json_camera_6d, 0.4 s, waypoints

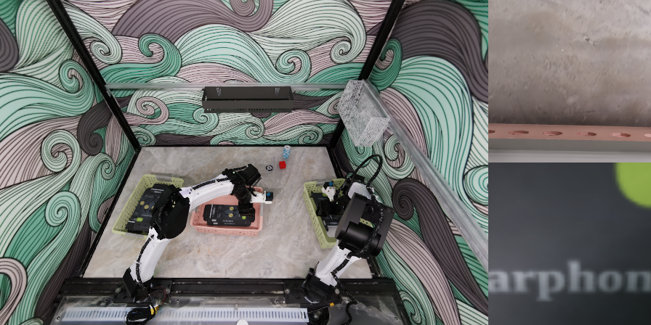R 355 224 913, -24 51 83, 97 7 25, 70. L 37 204 925, 35 61 71, -3 76 -64, 71. Camera 883, -1 -65 -76
{"right": {"position": [0.355, 0.224, 0.913], "rotation": [-0.070, -0.860, 0.505, 0.967, 0.065, 0.245], "gripper": 0.070}, "left": {"position": [0.037, 0.204, 0.925], "rotation": [0.934, -0.204, -0.292, -0.035, 0.764, -0.644], "gripper": 0.071}}

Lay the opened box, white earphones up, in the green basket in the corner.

{"right": {"position": [0.353, 0.233, 0.921], "rotation": [-0.063, -0.853, 0.519, 0.965, 0.080, 0.249], "gripper": 0.066}, "left": {"position": [0.040, 0.219, 0.940], "rotation": [0.941, -0.192, -0.277, -0.041, 0.750, -0.660], "gripper": 0.071}}
